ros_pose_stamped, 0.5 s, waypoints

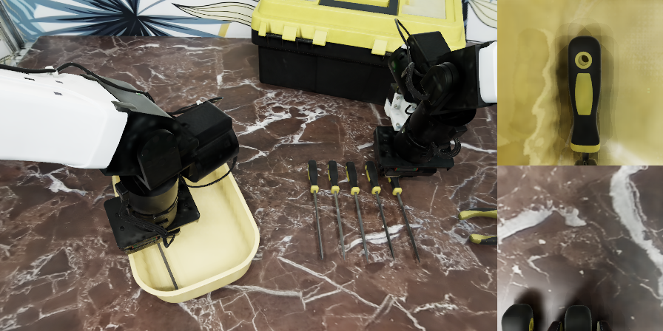R 358 -231 14, 24 0 -97, -1 -100 0, 23. L 234 137 23, 16 22 -96, 49 -86 -11, 3. Camera -9 -10 481, 63 3 -78, 3 -100 -1
right_pose: {position: {x: 0.3576, y: -0.2309, z: 0.0140}, orientation: {x: 0.993, y: -0.005, z: 0.121, w: 0.001}}
right_gripper: {position: 0.0229}
left_pose: {position: {x: 0.2340, y: 0.1368, z: 0.0230}, orientation: {x: -0.959, y: -0.248, z: -0.106, w: 0.085}}
left_gripper: {position: 0.0031}

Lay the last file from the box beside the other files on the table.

right_pose: {position: {x: 0.3484, y: -0.1949, z: 0.0938}, orientation: {x: 0.991, y: 0.005, z: 0.116, w: -0.069}}
right_gripper: {position: 0.0377}
left_pose: {position: {x: 0.2389, y: 0.1103, z: 0.1237}, orientation: {x: -0.965, y: -0.235, z: -0.117, w: 0.003}}
left_gripper: {position: 0.0000}
